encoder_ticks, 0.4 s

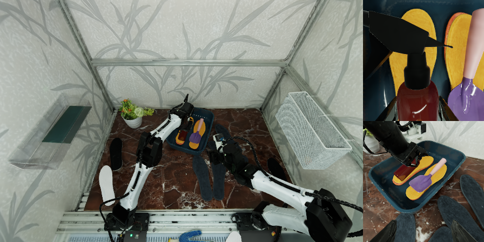R joints 38 67 32 6 13 7, 310 -118 160, 81 33 -48, 38 -93 0, 69. L joints -29 144 132 -53 -6 -10, 517 26 65, 39 -13 -91, -32 -95 -1, 45. Camera -115 52 889, 64 0 -77, 0 -100 0
2475,2815,2411,2115,2200,2132,69,1718,3691,3555,1442,1983,1939,45

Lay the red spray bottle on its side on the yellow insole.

2475,2815,2411,2115,2200,2133,70,1721,3730,3580,1459,1987,1941,42
